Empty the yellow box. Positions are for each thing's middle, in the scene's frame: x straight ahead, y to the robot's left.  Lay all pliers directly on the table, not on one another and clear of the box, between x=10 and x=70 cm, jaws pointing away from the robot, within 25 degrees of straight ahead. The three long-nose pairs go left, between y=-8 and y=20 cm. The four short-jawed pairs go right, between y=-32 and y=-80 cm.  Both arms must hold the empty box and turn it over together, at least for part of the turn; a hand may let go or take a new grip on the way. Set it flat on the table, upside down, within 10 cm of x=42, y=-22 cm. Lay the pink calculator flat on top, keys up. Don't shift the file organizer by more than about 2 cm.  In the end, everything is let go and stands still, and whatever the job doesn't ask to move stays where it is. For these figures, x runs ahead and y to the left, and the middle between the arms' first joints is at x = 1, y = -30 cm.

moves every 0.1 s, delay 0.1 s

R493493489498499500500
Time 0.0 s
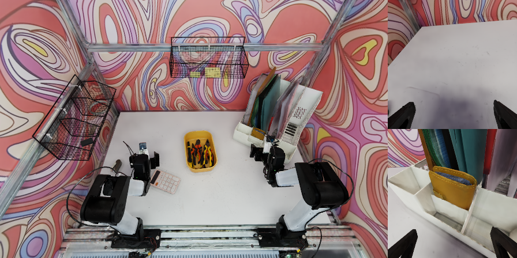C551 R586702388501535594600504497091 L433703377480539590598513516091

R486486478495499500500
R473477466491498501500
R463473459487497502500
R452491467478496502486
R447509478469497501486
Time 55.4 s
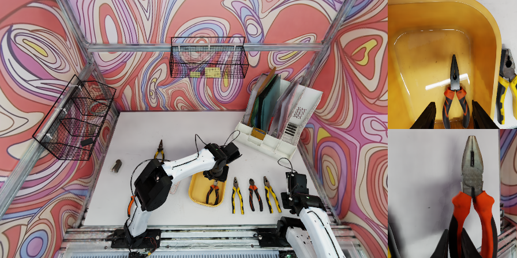C551 R612711319544585529590457489015 L524701344511598514595494470042

R502489511506499498490 L500488503502499498500
R502491508505500499490 L499490501
R501492506503500499490 L498493500
R501494504 L498493500
R501497502 L499494500
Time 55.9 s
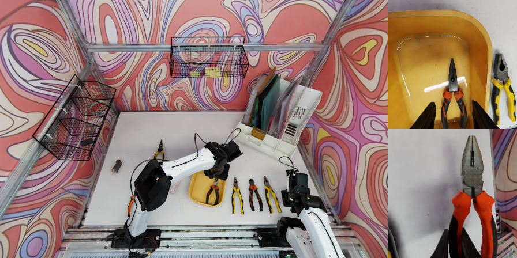C551 R612708322545582534589456488015 L525699344512598516595493471042

L499497500
R500501498
R500501498
hold
R501501498
R501501498
hold
R501501498
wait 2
R500505498499501505490 L499511499500499500493
R499508498499501509490 L497521499500499500493
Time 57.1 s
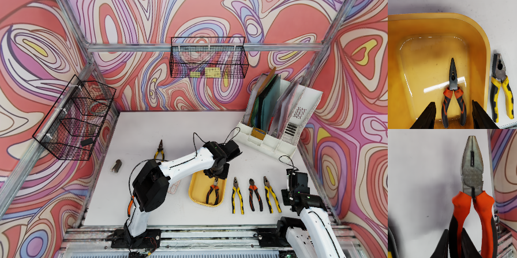C551 R612708322545582534589456487015 L524698345513598517595492471040

R498513499498501516490 L497528498
R494517503499498521490 L501529500
R491518506500496524490 L506525503
R488516511503493525490 L507526503
R487511514505492521490 L506527502
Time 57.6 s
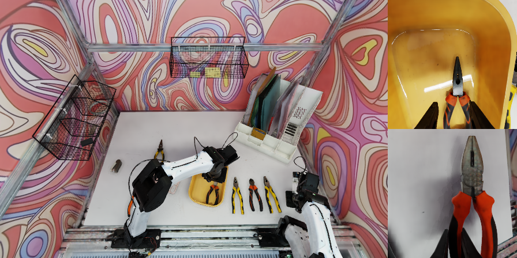C551 R614715318530593524595475480015 L523706344512598516595493471036

R488508515506492518490 L505529501
R489508515506492512490 L504529501
R490509514507492508490 L504531500
R492506512506493505490 L503531499
R491506508505495505490 L502531499499499503500
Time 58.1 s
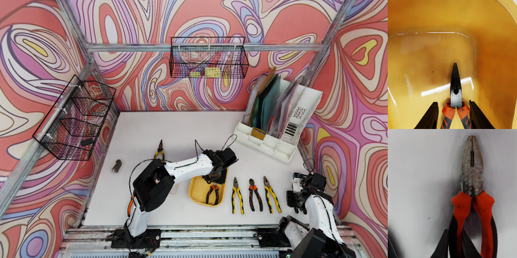C551 R613718321518595526597487482015 L524711344514597518595491471036

R490506504503495505490 L503528499499499503500
R490507501502496505490 L504527499499499503500
R489507500502496505490 L502524498498500503500
R489507500502496505490 L501520498
R490506500501496505490 L501517498
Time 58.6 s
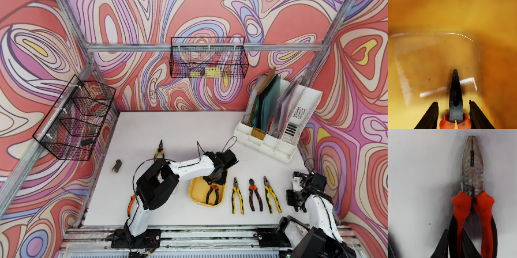C551 R613718321517594528598487483015 L525715345514598518596492472036

R491504501501497504490 L501516497
R492504500500498504490 L502516497
R493504499500498504490 L502516497
R494504498499499503490 L501514498
R495503498499499503490 L500508499
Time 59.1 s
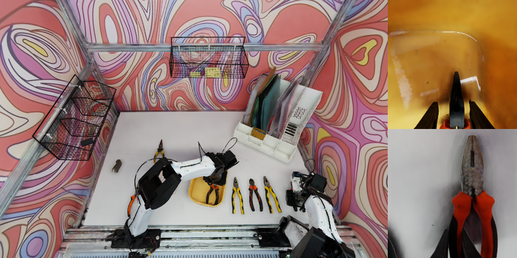C551 R613719322515594530598489484015 L524718345512598516596493472036

R495503498 L501503499
R495503498 L501503499
R496502498 L501503499
R496502498 L501503499
R496502498 L501503499
R496502498 L501503499
R497502498 L501502499
R497501498 L500502499
R497501498 L500502499
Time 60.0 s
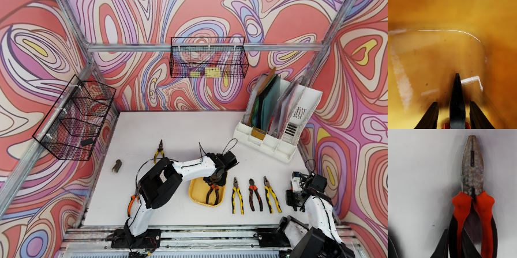C551 R612719322515594531598490484015 L524718345511598517596493472036

R497501498 L501502499
R497501499 L500502499
L500502499
L500502499
R501500498 L500502499
R502500498 L500502500
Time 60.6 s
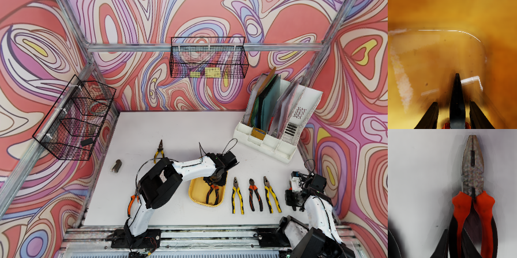C551 R612719323513594532599491485015 L524718345511598517596494472036

R502500498
R501500498 L500502500
R501500498
R502500498
R501500498
R501500498499501499516 L500502500500500500464
R501500498499501499516 L500502500500500500464
R502500498499501499514 L499502498500500500484
R504500499 L499501499500500500484
R504500499 L499501499500500500484
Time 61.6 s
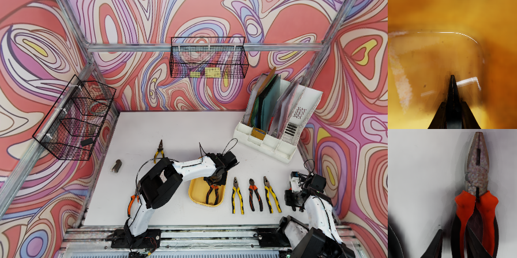C551 R611719322512594531599492486028 L525718345512598517596493472017

R504500499 L498502499
R504500499 L498489500
R504500499 L497476501
R504500499 L497461502
R503500499 L497445503
R503485499 L497426504
R502471499 L495412503
R502450500 L475415507501498500490
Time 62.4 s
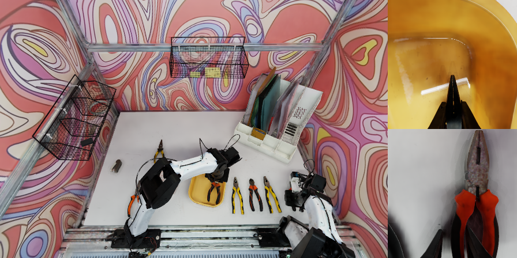C551 R610718320511596527599492486029 L527707346512598516596493472017

R504430506503500499500 L455422512501497500490
R498427521509501503500 L432443517501495502490
R489435530512502509500 L422457523503495501490
R478457547519504518500 L421468523504496501490
R473471563525505523500 L425474522504497500490
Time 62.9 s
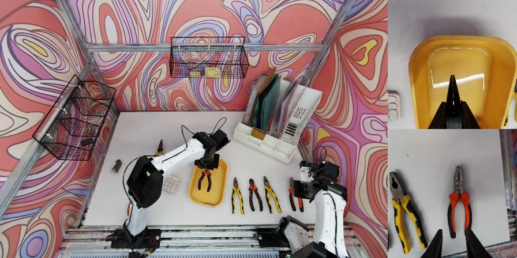C551 R610694327510593536599496483029 L507695355508599515598495481017

R467478573529506528500 L431475524505498499490
R465474582534506530500 L433474526507499498490
R459468582534504534500 L434473526508499498490
R453463579534501537500 L435473527508499498490
R445457571531497540500 L435476527508499498490
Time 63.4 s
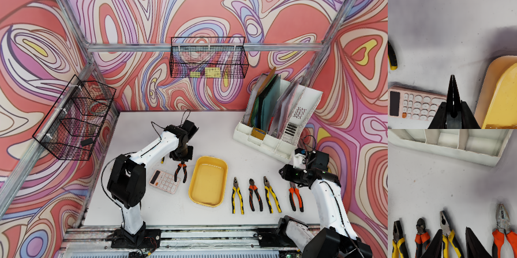C551 R596694350481580557591536480029 L479696366504599515600497491017

R438453564529493542500 L436479526508500499490
R432449550525488544500 L437486524508500499490
R428446539521483546500 L439491524508501500490
R425445522516478546514 L441499524508501500490
R423444509512473545514 L442505526507501500490
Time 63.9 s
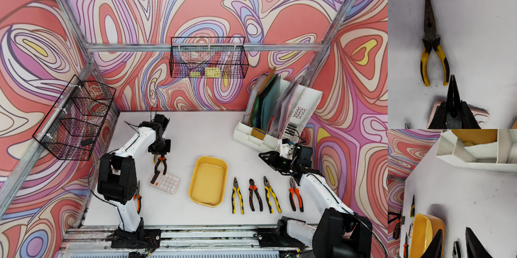C551 R572687365441548564561579496035 L453700376504598519600497499017

R425446491508468541537 L444513527506501501490
R428448478505464538530 L444516527505501501490
R440452473504466532535 L453511524505502501490
R450457472504469526519 L460504522506502501490
R470463480507478517511 L477491517507503501490
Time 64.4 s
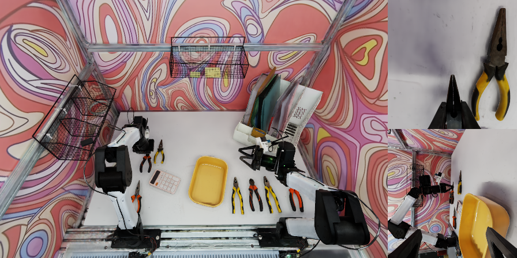C551 R547679359408516536518598503089 L432713384502598518600497503017

R484468488509486511500 L489481514507504501490
R494473494511492506500 L496475512507503501490
R496480496510494503500 L497474510507503500490
R497485497509495502500 L497475509506502500490
R497487498508496501500 L497476508506502501490
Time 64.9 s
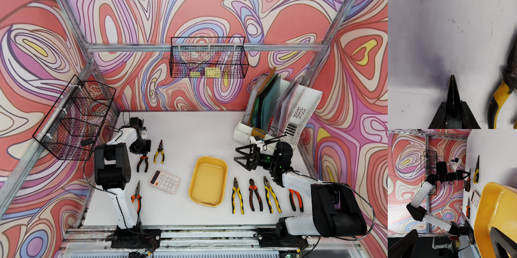C551 R543674356404507528509599505089 L430714386503598520600497501017

R498488499508497501500 L497477506505501501490
R498490500507498501500 L497481502504500501490
R499492501505499500500 L497485500
R499495502503500500500 L498488500
R500497503 L499494500
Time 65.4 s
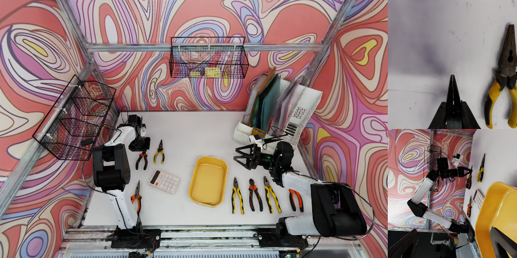C551 R543671356403505525508599511089 L429709387503597524600497499017

R500498502
R500499502
hold
hold
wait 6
L500511500
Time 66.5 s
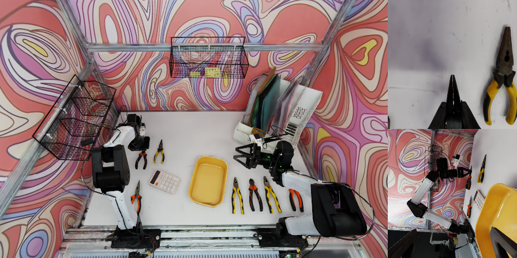C551 R543671356403505526508599512089 L429708387503597524600497500017

L500521500
L500529500
L501534498
L500533499
L500533500
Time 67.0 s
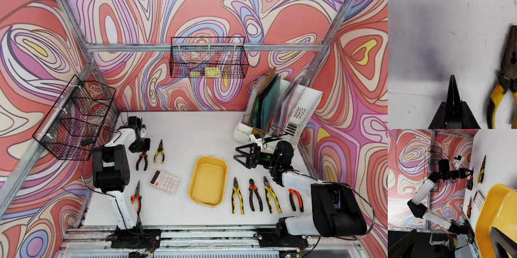C551 R543671356404505526508599512089 L429713388503596526600497499017

L501526499
L501520498
L501516497497500499517
L501515497497500499517
L501516496497500499515
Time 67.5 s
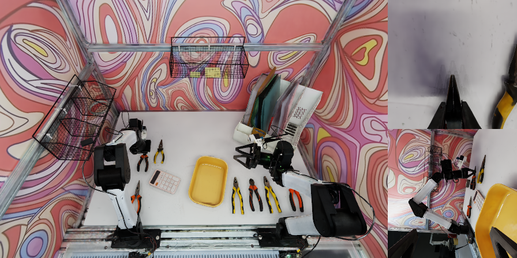C551 R543671356404505526508599512089 L429716388502596527600498499031

L500516496497500500500
L500515495496500500500
L500513494496500500500
L501494496
L501475497
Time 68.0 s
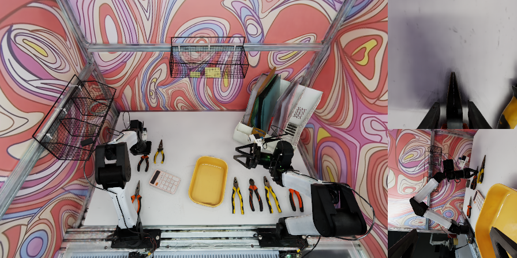C551 R543671356404505526508599512089 L429719388503597525600497500032

L501455497
L500434500
L510423496
L520420487
L538439472
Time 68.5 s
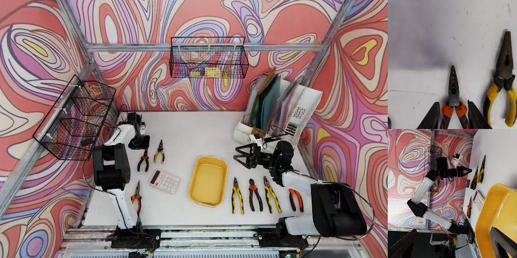C551 R543671356404505526508599512089 L430703389502597525600498500032

L553460463
L560477458
L558487456498497499500
L554489460500495500500
L552487463501495500500
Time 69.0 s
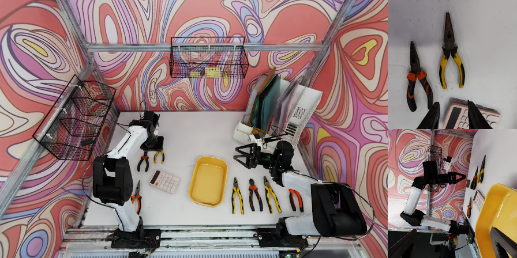C551 R543671356404505526508599512089 L454695374504598522600497495032

L553486465501495500500
L553487465500496499500
L552492464493500498500
L551496462487504498500
L550500463479509496500
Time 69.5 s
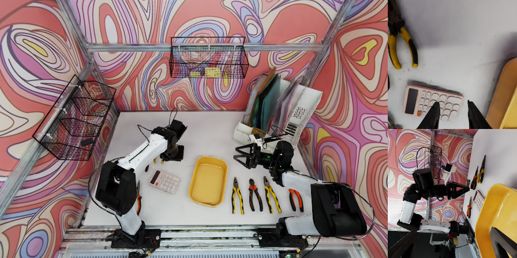C551 R543671356404505526508599512089 L478694361505598517599496490032

L552505464472514495500
L543507464471515495500
L536505464473515495500
L520498470481510497500
L509492479488506497500
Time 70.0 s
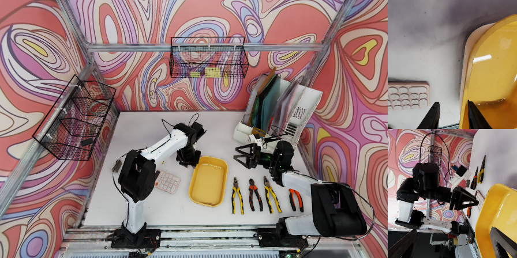C551 R543671356404505526508599512089 L496699353511599488596487477032

L502490486493503498500
L500491490496502499500
L501491493497502499500
L500491494
L500492495
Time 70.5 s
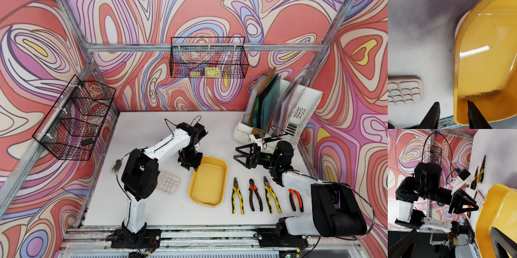C551 R543671356404505526508599512089 L496698350512598483596484476032

L499496496
L499497497
L500498499
L500498501
L501498501
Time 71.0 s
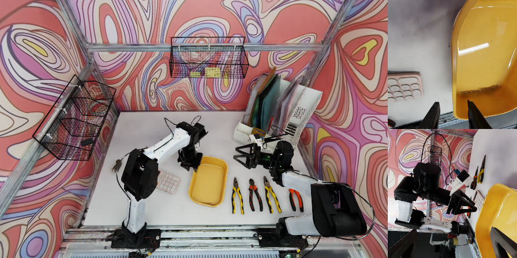C551 R543671356404505526508599512089 L496698349511597480596484475032

L501498501
L501498501
L500498501
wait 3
L502510499
L503521497
L504528496
L504530495
L506527498
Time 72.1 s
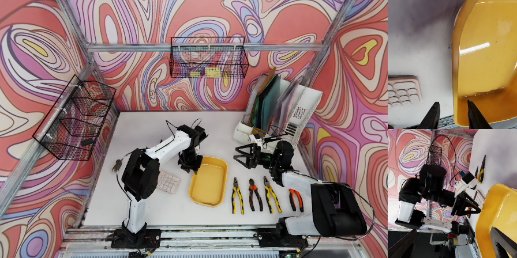C551 R543671356404505526508599512089 L496703348511597480595484474032

L505528498
L504521499
L503515499
L502510500
L501509499
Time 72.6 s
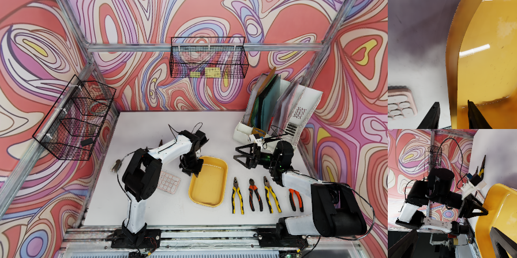C551 R543671356404505526508599512089 L498708348512598482595483474032

L500509497499499501468
L499509497499499502468
L499508497499499502487
L499507497499499502495
L499507497499500501495
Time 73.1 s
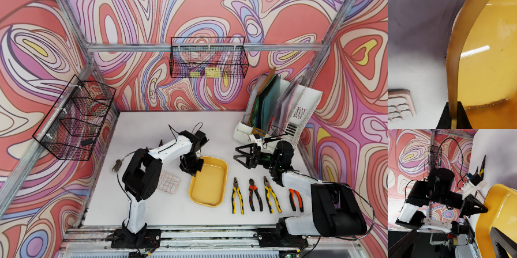C551 R543671356404505526508599512089 L498708348513598483595483475005

L499507498499500501495
L499507498
L499507498
L496495502
L493483506
L486468517499500497495
L482455527500501493495
L474455539501501484495
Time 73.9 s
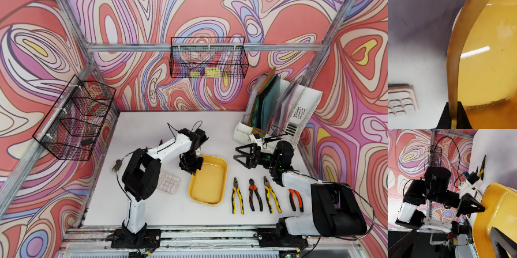C551 R543671356404505526508599512089 L496702352515598484595482476005

L469459540501503478495
R484500504 L470465538500505474495
R467501508 L475465537501507471495
R456501513 L485468533502508473495
R457501519501503500500 L491474526501509475495
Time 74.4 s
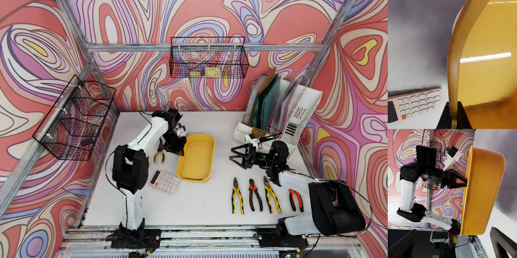C551 R533672355402506520508599511089 L481689371540591488588458478005

R475499518501506501500 L499482511500508482496
R490498515502507501500 L504487502499507487496
R501498511501506501500 L506490496499505491495
R502498508501504501500 L506491498500504493495
R501499506501503501500 L505492500500503494495
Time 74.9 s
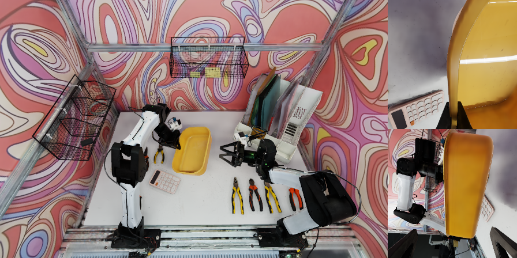C551 R527672359403506523508599512089 L480687374549586486582449474005

R501499506 L505492500500502495495
R501500505 L504493500500501496496
R501500503 L503496500
hold
hold
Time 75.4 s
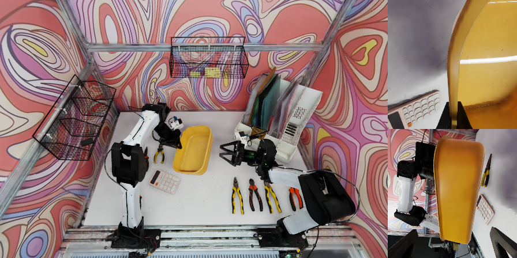C551 R527671360403505525508599513089 L481685373553584485579445472005

hold
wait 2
R490502502
R480504503
R470505505
R466504505
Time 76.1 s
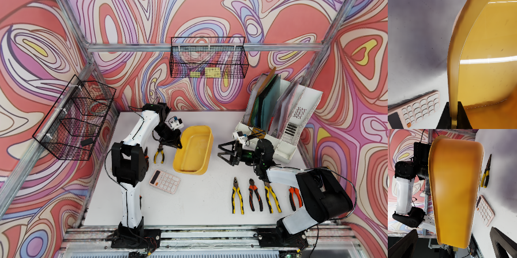C551 R522673361403505524508599512089 L481685373553583485579445472005

R468502507
R470501508
R481499506
R490498504
R498497502
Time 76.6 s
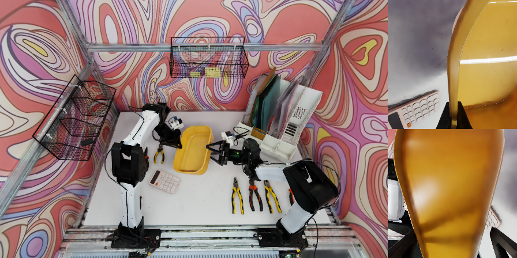C551 R512675363403506524509599512089 L481685373553583485579445472005

R499497501
R498498500
R498498500
R498498500
R498499499
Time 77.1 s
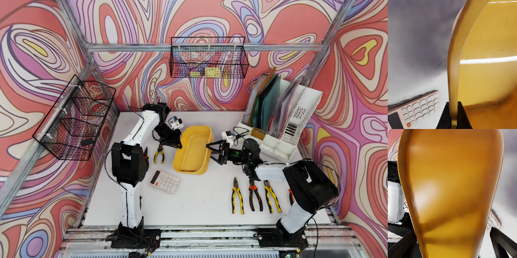C551 R512674363403505526508599513089 L481685373553583485579445472005

hold
hold
hold
hold
R500501500499500499460
R500501500499500499460
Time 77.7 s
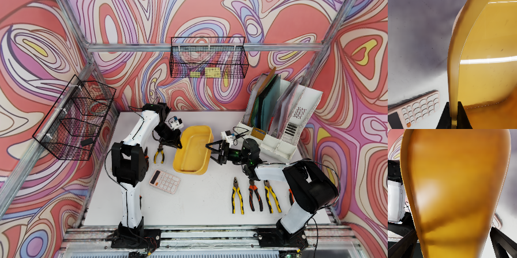C551 R512674363403505525508599513076 L481685373553584485579445472005

R500501500499500499460
R500501500499500499460
R500500500499500500460
hold
hold
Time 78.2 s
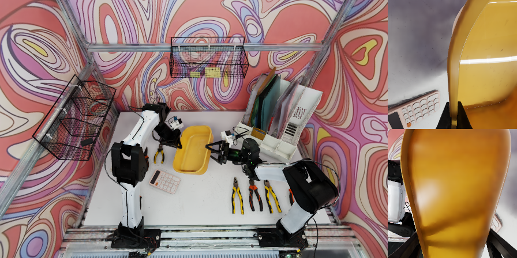C551 R511674363403505525508599513076 L481685374553584485579445473005

R501500501503499499490 L501499502503500499496
R502499502506498498490 L501499503507499498496
R503497505512496495490 L503497506513497496496
R505493508518495494490 L505494508518495494496
R506487510526492493490 L506486514527493492496
R507485512532491492490 L507482519532491491496
R508485514535490491490 L509483522535491490496
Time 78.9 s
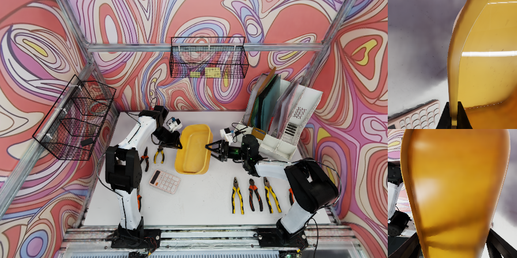C551 R512674365402510519515594529076 L482686375560580503577444469005

R509485515536490490490 L510483525537491489496
R510485516537490489490 L511485526537491488496
R511485516537490488490 L512485527537491488496
R511484517537490488490 L513484527537491488496
R511484516537489488490 L513482527537491488496
